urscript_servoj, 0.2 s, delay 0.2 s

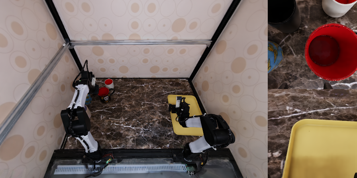R joints 4 89 22 39 8 0, 377 -303 61, 87 -7 -48, -5 -100 6, 93. L joints 10 102 91 -51 3 6, 437 370 177, 48 2 -88, 4 -100 0, 38. Camera -123 69 885, 63 -1 -77, -1 -100 1
servoj([0.0627, 1.5576, 0.3800, 0.6743, 0.1342, -0.0052]) # right
rq_move(0) # right
servoj([0.1666, 1.7768, 1.5891, -0.8848, 0.0591, 0.1123]) # left
rq_move(150) # left

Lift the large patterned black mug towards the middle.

servoj([0.1597, 1.8749, 1.5903, -0.7400, 0.0538, 0.0976]) # left
rq_move(151) # left
